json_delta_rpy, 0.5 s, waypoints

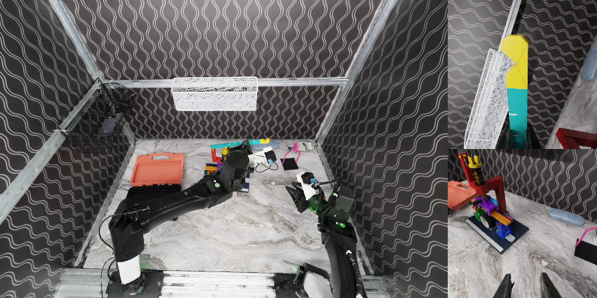R 298 -278 216, 79 53 -31, 56 -83 3, 28. L 399 -104 345, 96 -26 -8, -17 -35 -92, 14. Camera -82 -44 870, 66 4 -75, 3 -100 -3

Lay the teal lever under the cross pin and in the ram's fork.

{"right": {"position": {"x": 1.5, "y": -8.4, "z": 6.2}, "rotation": {"roll": -0.5, "pitch": 0.5, "yaw": -1.5}}, "left": {"position": {"x": 29.3, "y": -22.9, "z": -1.3}, "rotation": {"roll": 1.3, "pitch": -4.7, "yaw": 8.6}, "grip": 0.00}}
